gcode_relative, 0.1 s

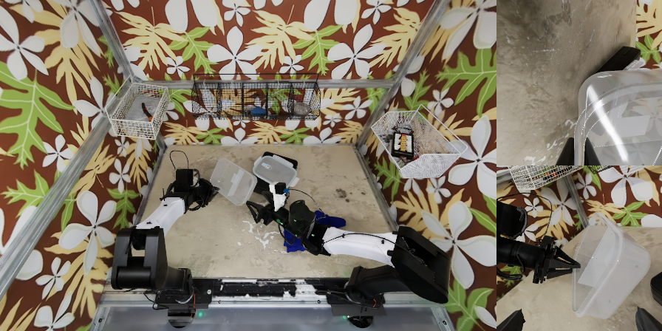R 265 39 212, 67 74 -11, 66 -65 -37, 91. L 364 211 118, 55 -54 -64, 53 -37 76, 6. Camera -104 63 864, 63 1 -78, 0 -100 -1

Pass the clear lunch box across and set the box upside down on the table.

T1 G91 G1 X0.0 Y0.0 Z0.0 A0.0 B0.0 C0.0 S91.9
T2 G91 G1 X-1.5 Y-1.6 Z0.7 A-3.7 B-3.7 C0.5 S0.0
